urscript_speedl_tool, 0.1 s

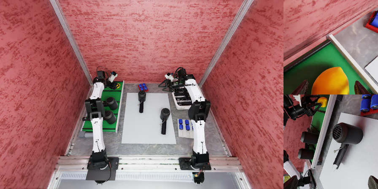R 172 691 628, -88 47 11, 48 82 31, 90. L -238 784 760, 47 65 60, 80 -1 -60, 59. Camera 893, 1 78 63, 100 -1 0

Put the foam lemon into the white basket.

speedl(in_tool([-0.015, 0.019, 0.036, 0.15, 0.00, -0.01]), a=5) # right
rq_move(0) # right
speedl(in_tool([-0.013, 0.012, -0.001, -0.07, -0.07, -0.01]), a=5) # left
rq_move(142) # left
